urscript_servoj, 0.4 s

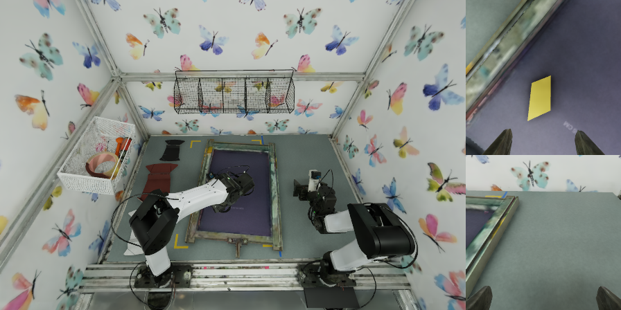R joints 2 90 14 57 0 0, 359 -291 90, 94 3 -33, 3 -100 0, 94. L joints -50 102 74 -59 -26 -84, 267 100 103, 38 25 -89, 56 -83 0, 58. Camera -112 48 870, 63 0 -78, -1 -100 0
servoj([0.0334, 1.5759, 0.2428, 0.9921, -0.0042, -0.0084]) # right
rq_move(0) # right
servoj([-0.8787, 1.7738, 1.2849, -1.0263, -0.4557, -1.4632]) # left
rq_move(97) # left

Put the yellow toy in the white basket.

servoj([-0.8443, 1.8088, 1.1733, -0.8639, -0.4483, -1.4013]) # left
rq_move(93) # left
